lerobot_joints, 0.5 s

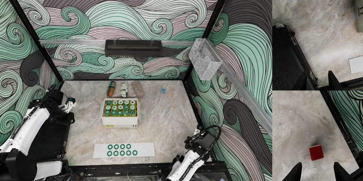R joints -52 35 21 -42 -8 -26, 135 -435 73, 46 -34 -82, -42 -90 13, 54. L joints 3 75 65 -68 4 17, 253 304 160, 20 -6 -98, -27 -96 1, 34. Camera -117 -58 865, 65 -4 -76, -3 -100 2
{"right_j1.pos": -51.6, "right_j2.pos": 34.7, "right_j3.pos": 20.5, "right_j4.pos": -42.4, "right_j5.pos": -8.0, "right_j6.pos": -26.4, "right_grip.pos": 58, "left_j1.pos": 3.3, "left_j2.pos": 75.4, "left_j3.pos": 65.1, "left_j4.pos": -68.3, "left_j5.pos": 3.7, "left_j6.pos": 17.5, "left_grip.pos": 36}

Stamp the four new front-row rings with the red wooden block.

{"right_j1.pos": -57.5, "right_j2.pos": 53.7, "right_j3.pos": 21.1, "right_j4.pos": -31.7, "right_j5.pos": -15.9, "right_j6.pos": -42.8, "right_grip.pos": 59, "left_j1.pos": 3.3, "left_j2.pos": 75.4, "left_j3.pos": 65.1, "left_j4.pos": -68.3, "left_j5.pos": 3.7, "left_j6.pos": 17.5, "left_grip.pos": 37}
